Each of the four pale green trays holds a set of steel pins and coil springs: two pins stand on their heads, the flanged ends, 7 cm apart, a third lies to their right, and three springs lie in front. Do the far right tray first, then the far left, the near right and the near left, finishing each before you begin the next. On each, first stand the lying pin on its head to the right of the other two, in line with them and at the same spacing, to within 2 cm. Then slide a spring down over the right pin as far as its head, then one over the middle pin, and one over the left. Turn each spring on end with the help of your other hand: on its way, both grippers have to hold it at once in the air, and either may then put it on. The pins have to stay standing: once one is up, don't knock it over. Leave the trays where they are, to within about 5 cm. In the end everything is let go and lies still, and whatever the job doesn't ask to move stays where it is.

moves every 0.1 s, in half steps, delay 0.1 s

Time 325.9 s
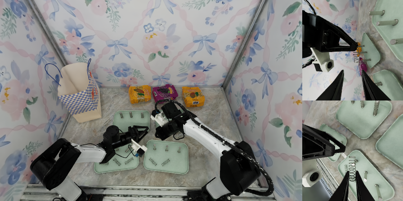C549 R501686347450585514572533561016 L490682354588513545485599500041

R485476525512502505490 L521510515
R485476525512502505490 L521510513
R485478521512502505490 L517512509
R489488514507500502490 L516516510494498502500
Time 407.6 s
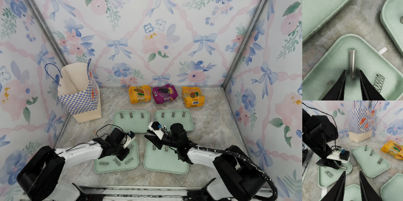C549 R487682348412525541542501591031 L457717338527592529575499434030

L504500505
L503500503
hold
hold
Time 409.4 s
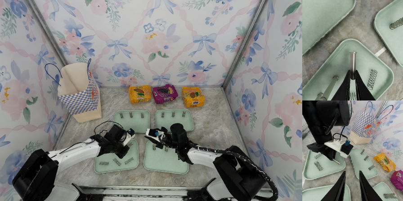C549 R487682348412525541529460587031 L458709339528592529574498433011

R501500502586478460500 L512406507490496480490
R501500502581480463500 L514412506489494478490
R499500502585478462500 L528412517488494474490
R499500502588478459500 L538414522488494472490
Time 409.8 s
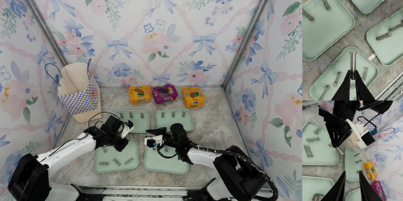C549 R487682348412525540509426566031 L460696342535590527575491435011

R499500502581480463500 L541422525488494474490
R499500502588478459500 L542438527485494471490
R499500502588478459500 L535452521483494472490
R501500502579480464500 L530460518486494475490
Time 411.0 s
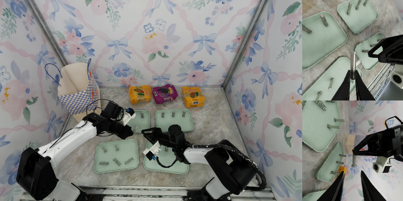C549 R482681349410517540480402498038 L468683349550584520575469441011

R486488517503504511500 L503488503
R490488516503504510500 L501490504
R491486513502504508500 L501492504
R493490512502504506500 L501494502
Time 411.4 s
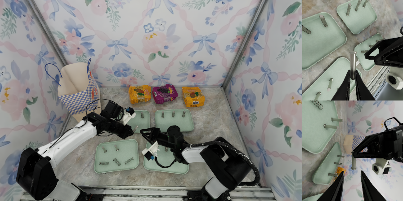C549 R481681349409514540484401496038 L469682349551583520574468441011

R493494512 L501494502
R495496512 L501494502
R495496512 L501494502
R497492509 L501496502
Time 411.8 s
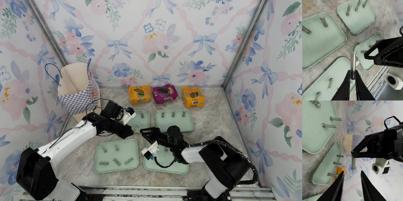C549 R480681350410513541485401496038 L469682349552583520574468441011

R497492505 L500496500
R499496502 L500500500
hold
hold
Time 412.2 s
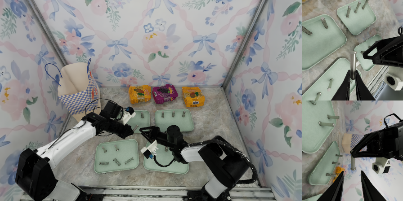C549 R480679351410511542486401496038 L469681349552583521574468441011

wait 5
R486502508
R474504518
R467504522
R476504518
R483502511
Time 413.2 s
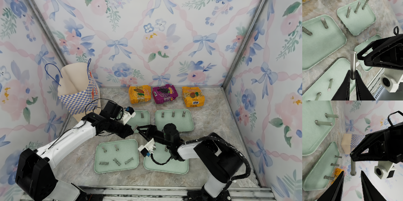C549 R476680353409511541486401496038 L469681349552583521574468441011

R484502511
R484504511
R484506509
R486506508
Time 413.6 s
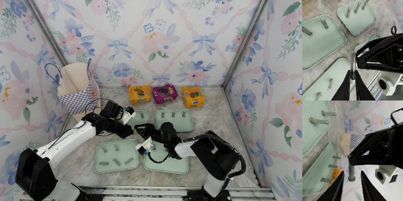C549 R473679355409510541486401495038 L469681349552583521574468441011

R486506508
R490508507
R495510504
R500512500495502497500
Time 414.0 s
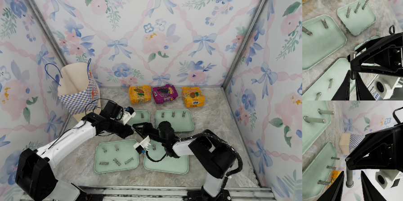C549 R470679356409510541487401494038 L469681349552583521574468441011

R502510499
R502510499
R502510499
R502508499
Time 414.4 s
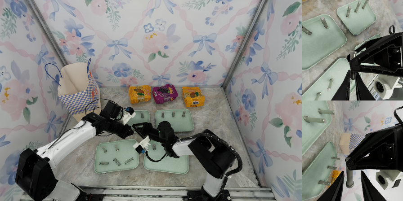C549 R470679356410510542487401495038 L469682349552583521574468441011

R502508499
R500504500
hold
hold
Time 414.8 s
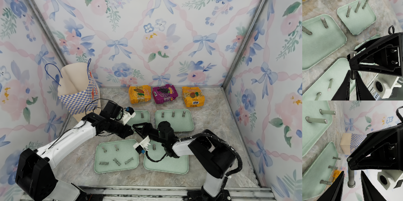C549 R470680356410511542486401496038 L469682349552583521574468441011

hold
hold
R499500498500500500461
R500500500500500500461
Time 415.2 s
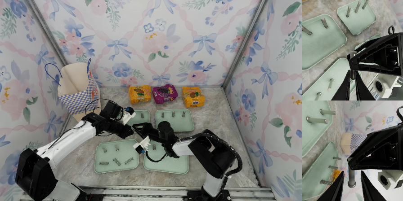C549 R471680357410512542485401497027 L469682349552583521574468441011

R499500498500498500483
R499498498502498499484
R499498498502498499484
R500498500502500499484
L498500501500500500522
L498500501500500500522
L500500500498502501518
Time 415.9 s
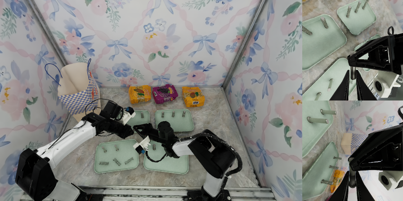C549 R471680357410512542485401497016 L469682349552583521574468441023

R500496500
R500494500
R500494500
R500494500466504519490 L498490499
R500494500429508536490 L496482499
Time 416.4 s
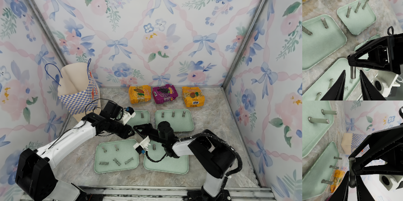C549 R471681357410513542485401498016 L469681349552583521574468441032

R500494500398510549490 L499470504
R500494500381512557490 L500462508
R500494500372514561490 L507464515
R500494500376514560490 L507474517
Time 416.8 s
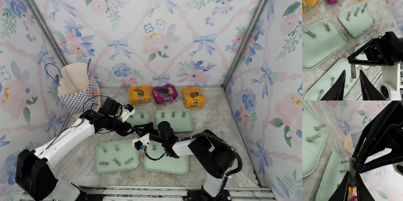C549 R471681357410513542506409540016 L468676351552582522574469441032

R500496500404510548490 L507490510
R500496500409510544490 L507498508
R500494500416510542490 L507500508
R500494500416510542490 L508496514
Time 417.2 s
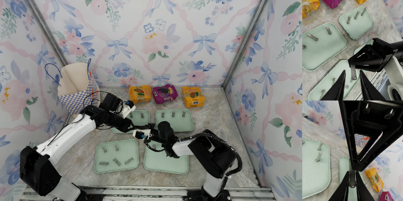C549 R471681357410513542527441576016 L469674354552583521574469441032

R500496500436508532490 L507496510
R500494500427508536490 L507498510
R500494500416508542490 L509502510
R500496500420508539490 L509502510
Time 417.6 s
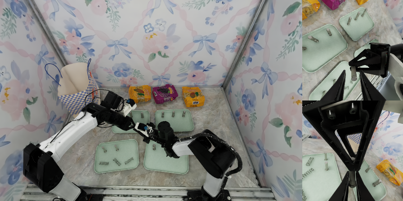C549 R471681357410513542538476589016 L470673356552583521574469441032

R500494500444506529490 L509502508
R500494500468504518490 L508502506
R501496502482502510490 L506500505
R500496500492502507490 L505500503
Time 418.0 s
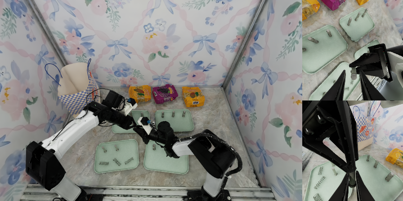C549 R471681357410513542543505590016 L471674357552583521574469441032

R500494500495500506490 L504500501
R501496502 L504498501
R500494500 L504498501
R500496500
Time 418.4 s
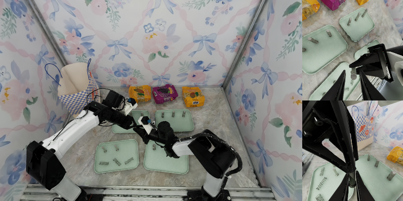C549 R471681357410513542543509590016 L471674357552583521574468441032

R501494502
R501496502
hold
hold
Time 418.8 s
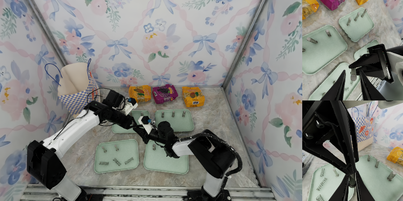C549 R471680357410512542543509590016 L472674357552583520574468441032

hold
hold
hold
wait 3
L500500500502500501467
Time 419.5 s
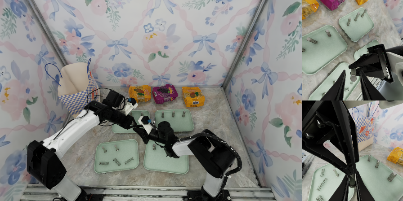C549 R470680356410512542543509590016 L472674357552583520574468441032

L500500500502500501467
L500500500502498499487
L499500502502498501489
L499502502501498502489
L499502502501498502489
R503500497499500498515 L497500503
R505500496499500498515 L497502503
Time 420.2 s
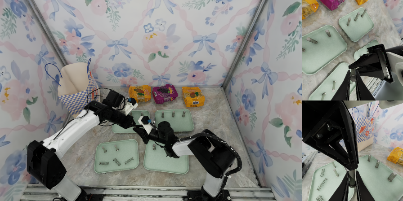C549 R470680356410512542543509590016 L472674357552583520574468441012

R533502484499500496514
R558504470
R561504467500500494500
R566500463502500491500 L495504491502500501490
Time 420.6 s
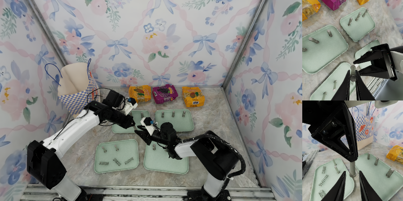C549 R475681354410513542543509590030 L471674358551584521575469441012

R568502461502498487500 L489510483506500505490
R582514452499498482500 L482516474509498508490
R562518463497496482500 L485504477510500505490
R555526461494496479500 L480504468514500506490
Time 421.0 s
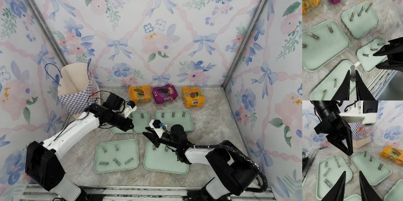C549 R486678350411513543544504590030 L469678355547586521577472442012

R554536459493494475500 L471514459517500507490
R554540459491496476500 L469520453515500508490
R537536470490496482500 L474534462516500510490
R516538476490496486500 L480544475519500509490
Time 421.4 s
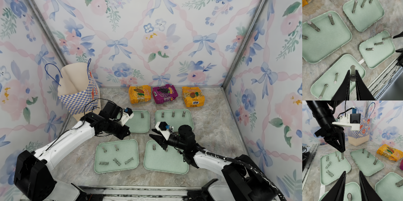C549 R494676346412518543544499590030 L464682348543587524578478442012

R509542481488496489500 L484552480517500509490
R508534485489498491500 L489552491517500509490
R509528487491498492500 L500538506521500506490
R507526488491500492500 L504532513520500504490
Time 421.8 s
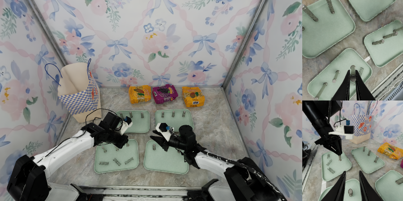C549 R494679345412522541542500591030 L460693343536589527580485441012

R507520489494500495500 L506526513518500503490
R504510493 L506518513515500502490
L505518509514500504490
R500496500 L504518505512502505490
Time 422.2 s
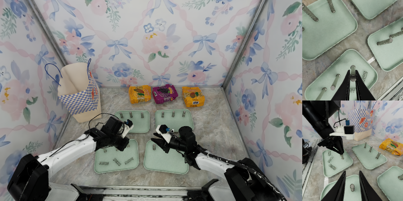C549 R495682344412526540542502591030 L461698344534588532580491441012

R501496502 L503522503508502506490
L501522504508500506490
L501522504508500506490
L501524502507500508490
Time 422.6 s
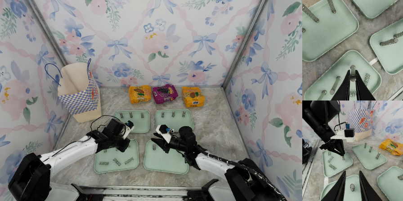C549 R495682343412525540542502591030 L461701344532588536580495440012

L501518502506500507490
L501512502
L500508500
L499506498
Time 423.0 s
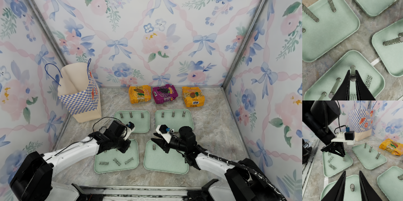C549 R495682344412525540542502591030 L461702345530588538580498440012

L499508498
L501508496
L501506498
hold
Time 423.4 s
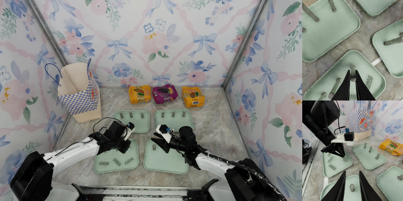C549 R496681344412525541542501591030 L461703344530588538580499440012

hold
hold
hold
hold
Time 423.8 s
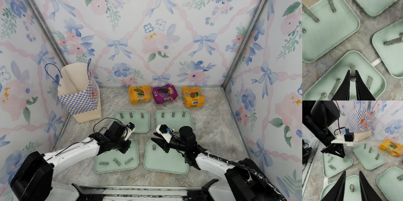C549 R495681344412525541542501591030 L461703344530587539580499440012

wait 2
L498506499
L498512499
L498512499
L501512502
L501510504
L501508504
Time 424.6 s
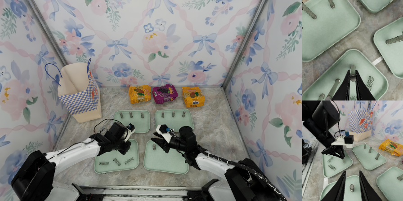C549 R495681344412525541542501591030 L461706344529588538580499440012

L501510504
L501512504
L501510504
L499504504
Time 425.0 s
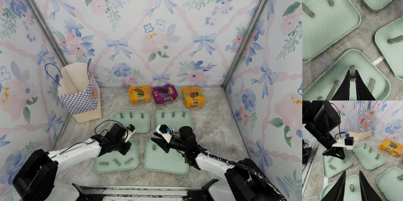C549 R495681344412525541542501591030 L461707344529588538580499440012

L499504502
L498504501500500500522
L498504501500500500522
L498504501500500500517
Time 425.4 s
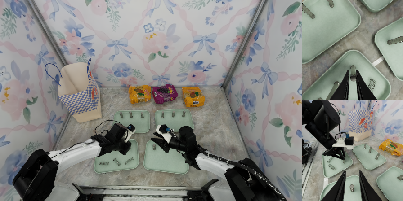C549 R495681344412525541542501591030 L461708344530587539580499440023

L496504499
hold
hold
hold
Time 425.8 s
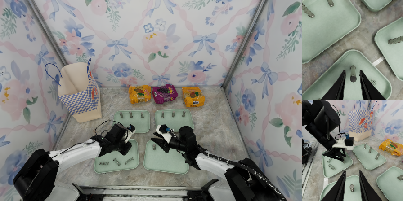C549 R495681344412525541542501591030 L461708344530587539580499440032

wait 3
R500500500540488480500 L500478500
R500500500582478461500 L502456499
R500500500606472449500 L501428489498506501500
R498500499613470445500 L504400484500512500500
